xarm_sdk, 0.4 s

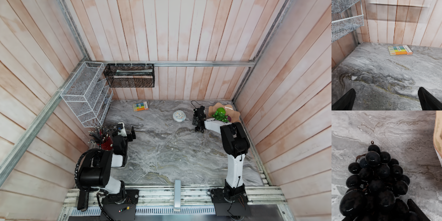R 497 -221 31, 60 -19 -78, -25 -97 4, 61. L 380 321 119, 98 9 -20, 10 -99 4, 94. Camera -118 47 909, 64 0 -77, -1 -100 -1
right.set_servo_cartesian([497.4, -221.2, 31.4, 177.0, -39.0, -12.4])
right.set_gripper_position(553)
left.set_servo_cartesian([380.0, 320.7, 118.8, 169.4, -78.2, 16.3])
left.set_gripper_position(850)

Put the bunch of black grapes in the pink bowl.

right.set_servo_cartesian([506.0, -220.8, 156.5, 178.8, -38.9, -16.4])
right.set_gripper_position(495)
left.set_servo_cartesian([380.0, 320.8, 118.9, 169.3, -78.3, 16.3])
